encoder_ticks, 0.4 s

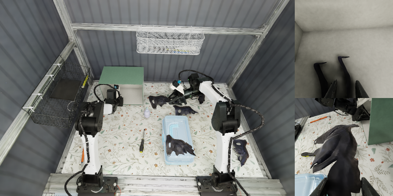R joints 7 129 112 -66 -61 -67, 433 -96 170, -6 88 -47, 97 -5 -24, 46. L joints -4 126 71 18 1 1, 560 262 27, 80 -7 -60, -10 -99 -1, 24. Camera -114 58 877, 62 -1 -78, -1 -100 1
2129,3511,3325,1296,1353,1291,46,2001,3481,2861,2254,2055,2060,24

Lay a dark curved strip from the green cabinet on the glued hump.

2129,3511,3325,1296,1353,1291,35,1997,3507,2870,2288,2057,2048,23
